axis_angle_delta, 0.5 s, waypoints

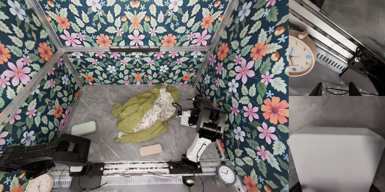R 312 -420 26, 0 -2 -100, 96 -28 0, 80. L -10 460 123, 0 0 -100, 58 -81 0, 34. Camera -121 -42 857, 64 -2 -77, -2 -100 0

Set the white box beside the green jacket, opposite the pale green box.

right position: -0.4 0.3 -1.1; rotation: 0.70 0.72 0.00 1.5; gripper: 9.2
left position: 0.0 0.0 0.0; rotation: 0.09 -1.00 0.01 0.1; gripper: 3.3
